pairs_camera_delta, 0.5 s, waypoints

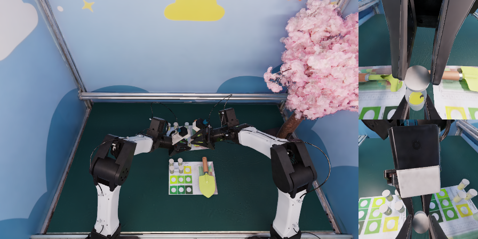R 63 92 918, -89 23 40, 9 -76 64, 22. L 42 125 958, 90 21 38, 10 76 -64, 20. Camera 895, 1 -65 -76

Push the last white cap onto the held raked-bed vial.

R: position x=-4 y=+2 z=+4 rotation rx=+0.4 ry=-0.5 rz=+0.0 grip=-13 | L: rotation rx=+0.0 ry=+0.0 rz=+0.0 grip=-14
